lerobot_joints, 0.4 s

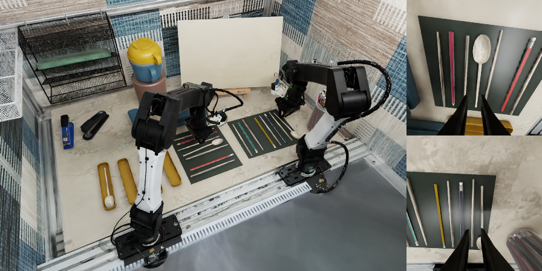R joints -15 76 48 -53 -2 -14, 232 -361 64, 15 0 -99, -2 -100 0, 22. L joints -48 113 87 -58 1 37, 259 10 55, 4 -8 -100, -100 -9 -3, 22. Camera -382 294 851, 61 -28 -74, -42 -91 0
{"right_j1.pos": -14.9, "right_j2.pos": 76.0, "right_j3.pos": 48.1, "right_j4.pos": -53.0, "right_j5.pos": -2.1, "right_j6.pos": -14.5, "right_grip.pos": 23, "left_j1.pos": -47.8, "left_j2.pos": 113.0, "left_j3.pos": 86.7, "left_j4.pos": -58.3, "left_j5.pos": 0.8, "left_j6.pos": 36.8, "left_grip.pos": 23}

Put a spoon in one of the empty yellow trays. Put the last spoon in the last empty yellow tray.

{"right_j1.pos": -17.7, "right_j2.pos": 77.1, "right_j3.pos": 44.3, "right_j4.pos": -48.8, "right_j5.pos": -1.4, "right_j6.pos": -18.6, "right_grip.pos": 23, "left_j1.pos": -49.1, "left_j2.pos": 115.1, "left_j3.pos": 86.1, "left_j4.pos": -55.1, "left_j5.pos": 1.2, "left_j6.pos": 37.7, "left_grip.pos": 24}
